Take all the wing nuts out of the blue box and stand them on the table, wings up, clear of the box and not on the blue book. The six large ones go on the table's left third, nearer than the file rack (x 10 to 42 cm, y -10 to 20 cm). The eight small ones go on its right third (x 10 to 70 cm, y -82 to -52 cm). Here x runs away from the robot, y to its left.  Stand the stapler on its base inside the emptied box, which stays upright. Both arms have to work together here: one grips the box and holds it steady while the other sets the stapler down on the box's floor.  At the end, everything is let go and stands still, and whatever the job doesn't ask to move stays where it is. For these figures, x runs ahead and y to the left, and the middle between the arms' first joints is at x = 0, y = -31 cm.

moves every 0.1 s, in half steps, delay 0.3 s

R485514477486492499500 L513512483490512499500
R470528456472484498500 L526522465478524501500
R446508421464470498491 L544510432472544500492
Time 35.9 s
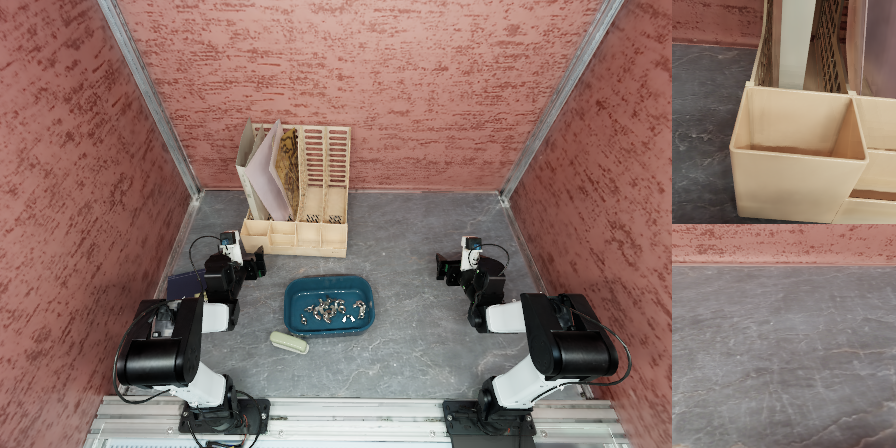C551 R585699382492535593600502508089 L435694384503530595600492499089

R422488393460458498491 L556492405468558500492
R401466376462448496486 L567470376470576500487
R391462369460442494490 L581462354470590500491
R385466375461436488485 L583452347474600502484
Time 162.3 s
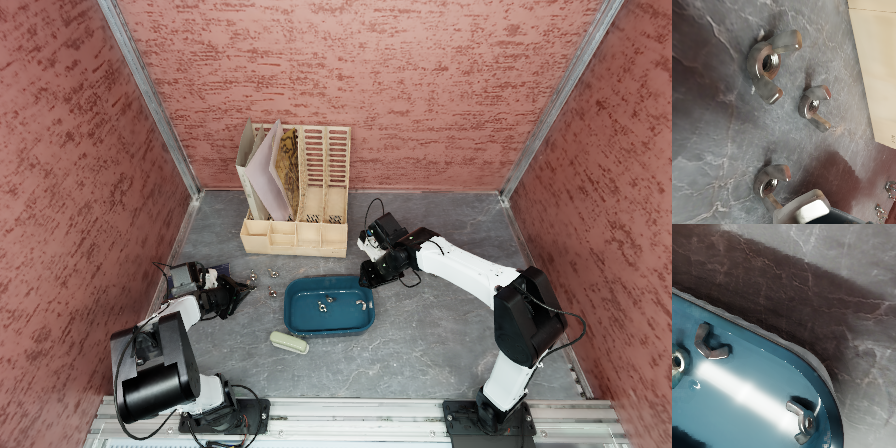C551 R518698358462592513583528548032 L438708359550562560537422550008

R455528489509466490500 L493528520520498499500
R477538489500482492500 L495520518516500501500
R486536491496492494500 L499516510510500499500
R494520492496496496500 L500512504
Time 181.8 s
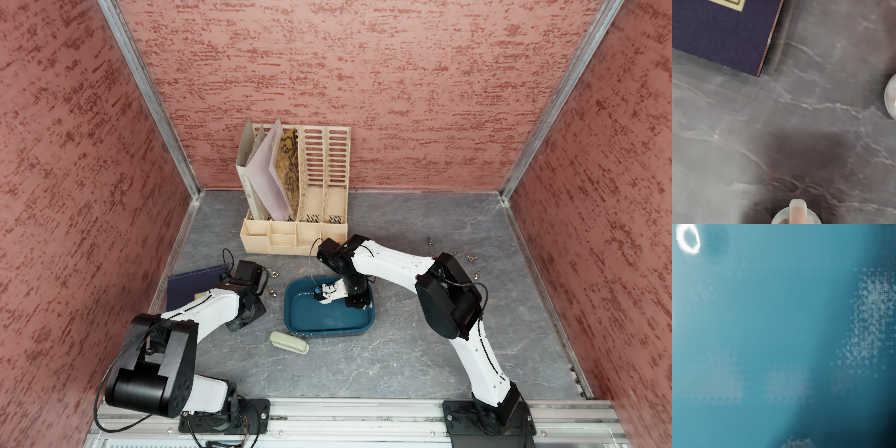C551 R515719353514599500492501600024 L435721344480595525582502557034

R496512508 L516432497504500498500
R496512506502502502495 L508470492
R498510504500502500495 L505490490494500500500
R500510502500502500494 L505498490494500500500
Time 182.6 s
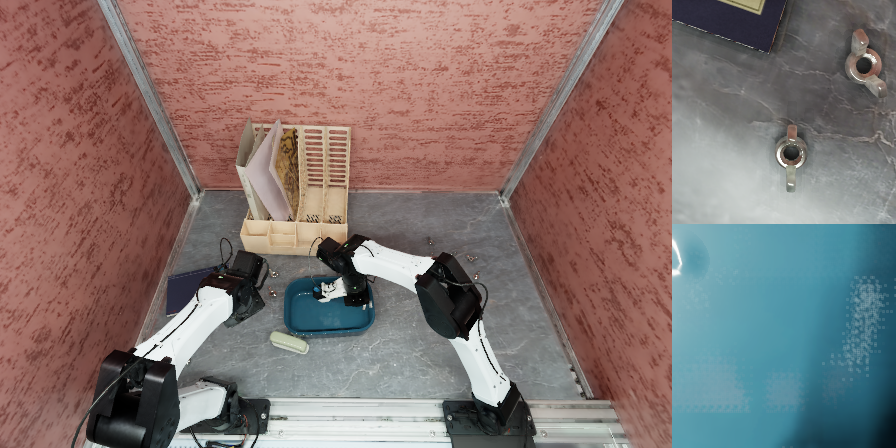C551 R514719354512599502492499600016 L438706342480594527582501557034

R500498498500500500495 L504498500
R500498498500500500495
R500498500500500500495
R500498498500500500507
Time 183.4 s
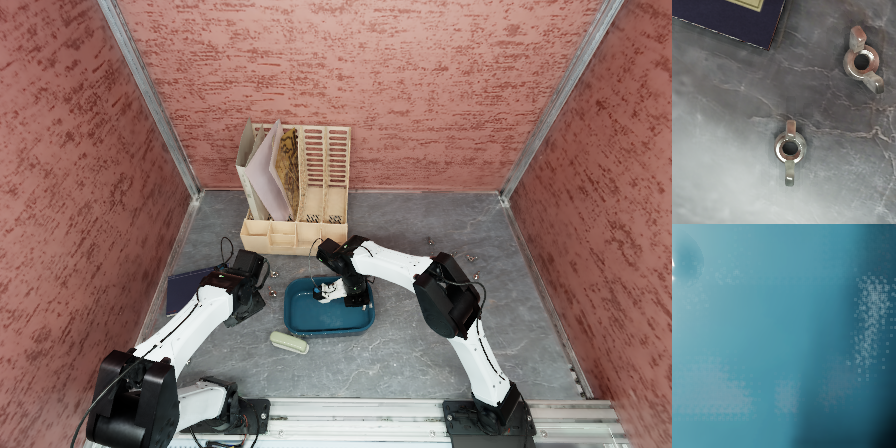C551 R515721354513599501492500600009 L438705342480594527582501557034

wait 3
R496486496498502498500
R492474492496502496500
R460472496498502498500
R430476502
R436502498500500500500
R465524490
R497522486494502496500
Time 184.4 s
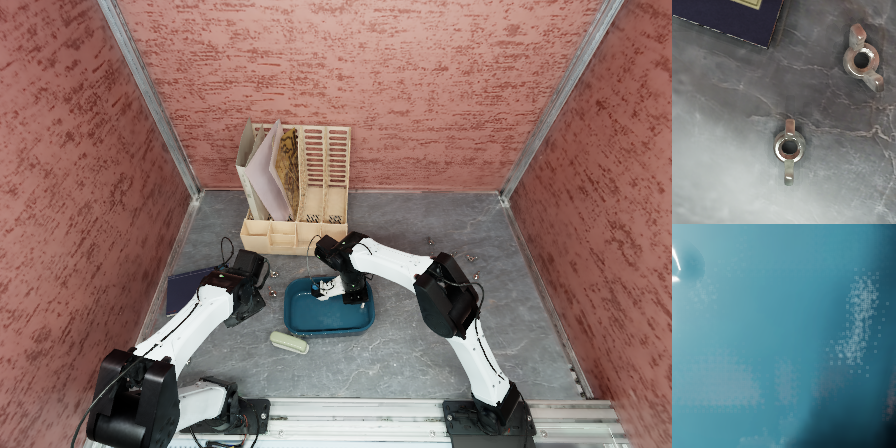C551 R512717355512599502493499600008 L438705342481595526582501557034

R502512494
R502506498
R502506498
R504504496498502496514
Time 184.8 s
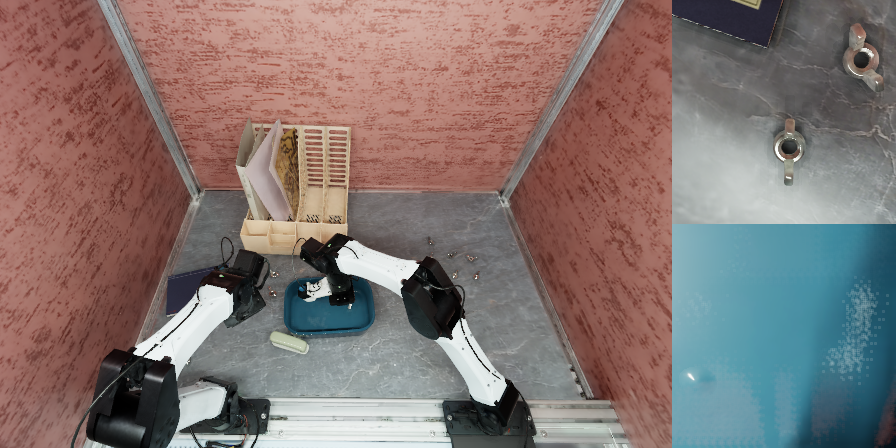C551 R504719355512599502491499600008 L438705342481595526582501557034

R506504494496502496510
R509486490496502494505
R509466488494504492500
R496426494500514500500
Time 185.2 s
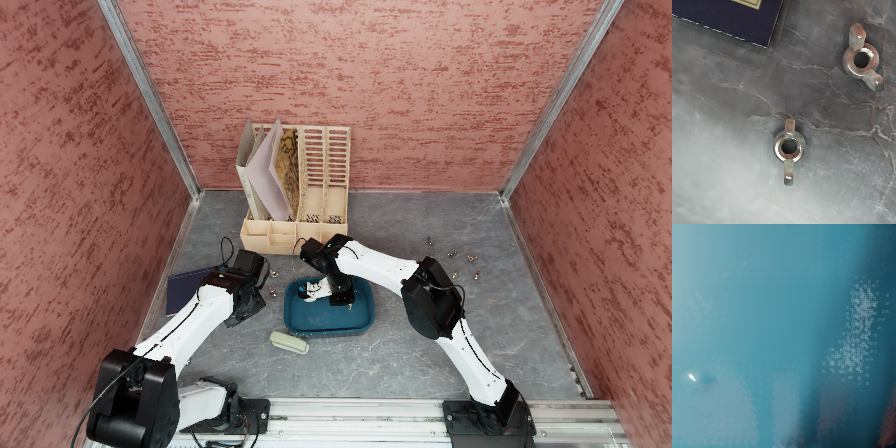C551 R505719354512599502492499600017 L438705342481595526582501557034

R484392503508524506500
R486392497521564521505
R495398488532598534505
R510412471542616536507
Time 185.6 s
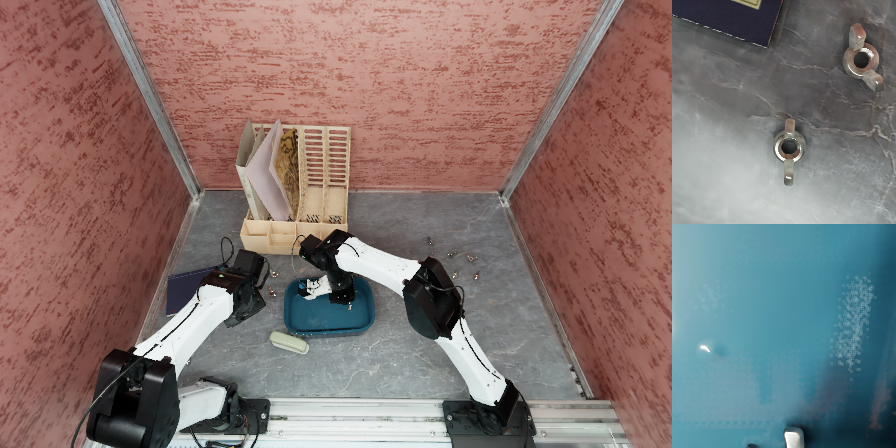C551 R505714354513599501495500600019 L438705342481595526582501557034

R504412474556622537500
R493434486556606531506
R492460494553592525500
R495494510535560514500
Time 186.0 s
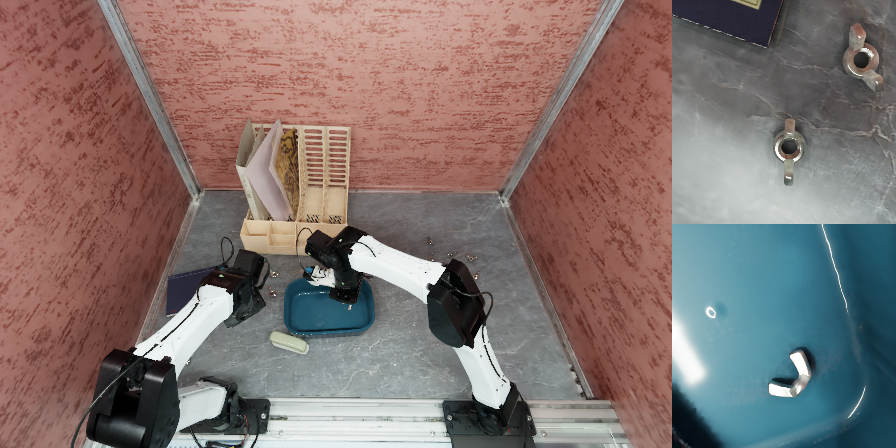C551 R508704350508600506530492595025 L438705342481595526582501557034

R499514520523532509500
R495502526518516509500
R491492523516508509500
R489480523514506509500
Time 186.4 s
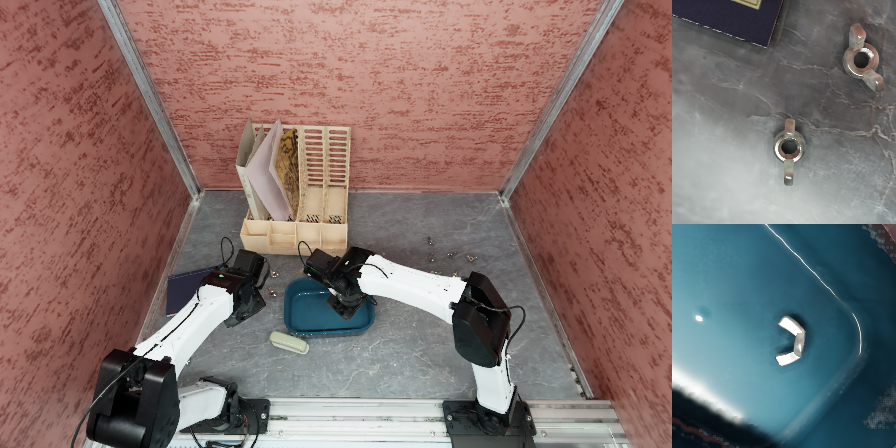C551 R509700344507597523567478571031 L438705342481595526582501557034

R491480522514504507500
R495480520512504505500
R495480520512504505500
R495480516510502505500
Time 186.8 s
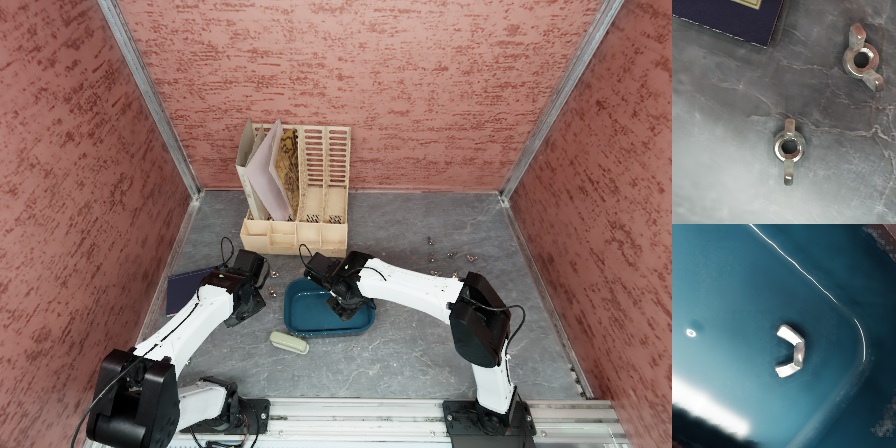C551 R509703344507596525571477566031 L438705342481595526582501557034

R495482512508502504500
R496484508506500504500
R496486504
R496488502
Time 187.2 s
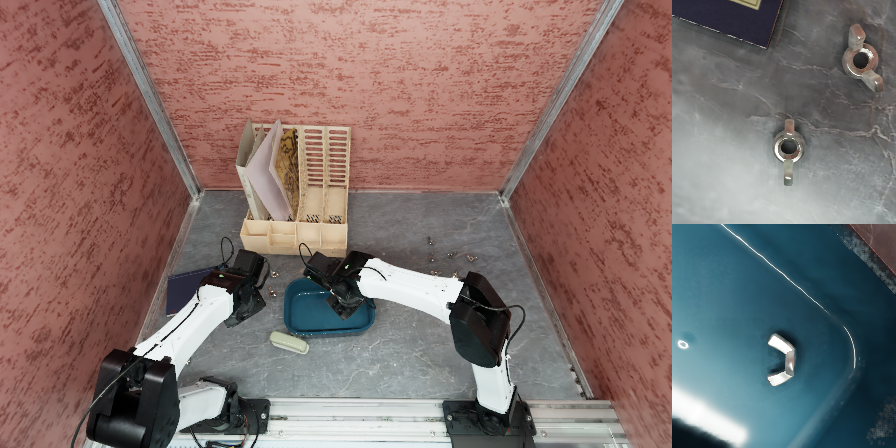C551 R509702346507596528572476565031 L439705342481595526582501557034

R498494502
hold
hold
hold
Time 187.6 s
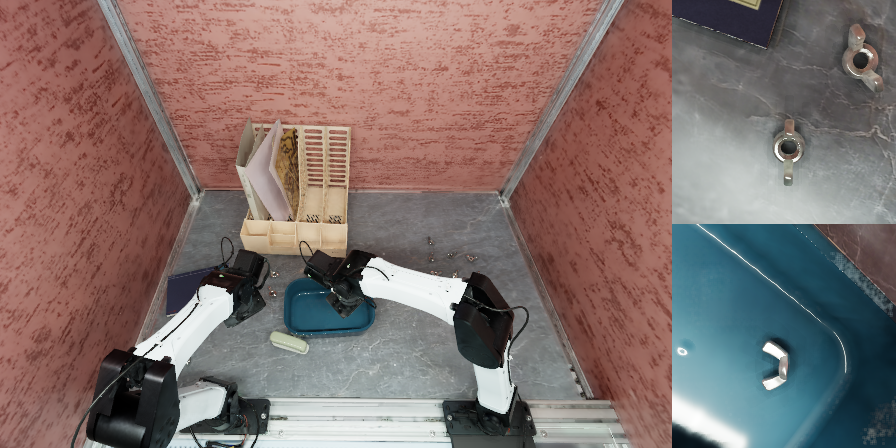C551 R508701347506595530573475564031 L439705342481595526582501557034

R491518512500502502495
R485536521502506504495
R486558527502506504494
R490582527498506500494
R501592518496504496495
R510592509492502492500
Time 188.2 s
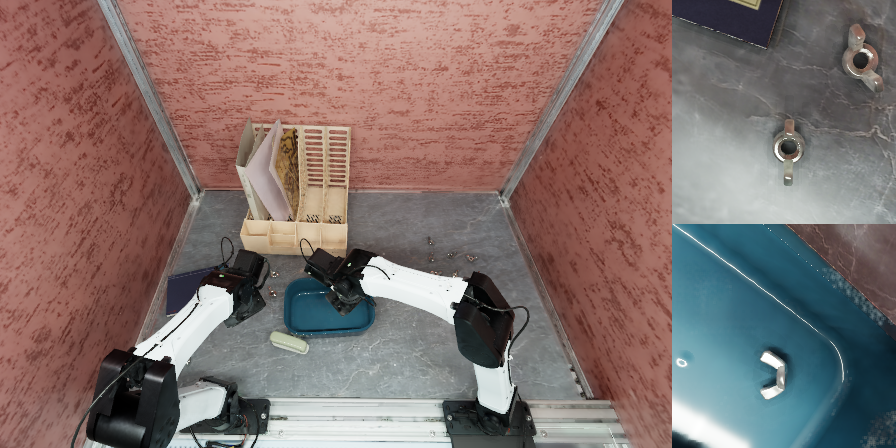C551 R507700349503595532574476563026 L439705342481595526582501557034

R510580503492500492500
R508570504494498494500
R512570501492498492500
R516572495491498489500
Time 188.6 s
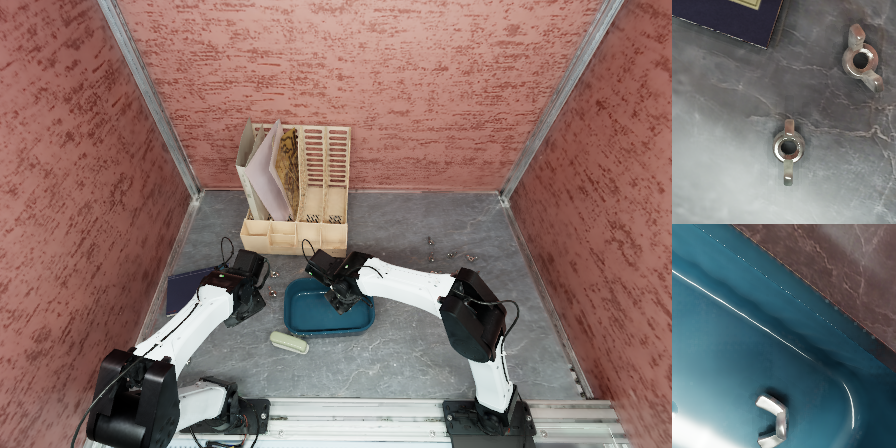C551 R507708353503594533576477560020 L439705342481595526582501557034

R514562493491498489500
R513552489492498492500
R511544489492496492500
R513542489492496492500
